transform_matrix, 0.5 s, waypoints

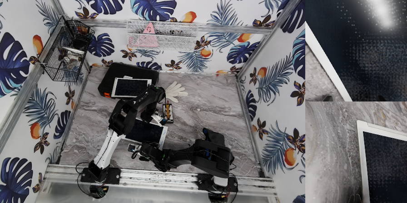R 166 120 23, 48 61 -63, 87 -26 41, 0. L 324 81 25, -28 14 -95, -81 50 31, 50. Camera -90 38 944, 52 2 -85, 6 -100 1
right matrix: -0.090 0.872 0.481 0.166 0.749 -0.259 0.610 0.120 0.657 0.415 -0.630 0.023; gripper: 0.000
left matrix: -0.522 -0.806 -0.280 0.324 -0.853 0.504 0.137 0.081 0.031 0.310 -0.950 0.025; gripper: 0.050

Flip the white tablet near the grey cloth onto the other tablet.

right matrix: -0.076 0.874 0.480 0.169 0.777 -0.250 0.578 0.111 0.625 0.417 -0.660 0.005
left matrix: -0.530 -0.804 -0.269 0.325 -0.848 0.503 0.165 0.086 0.002 0.316 -0.949 0.020
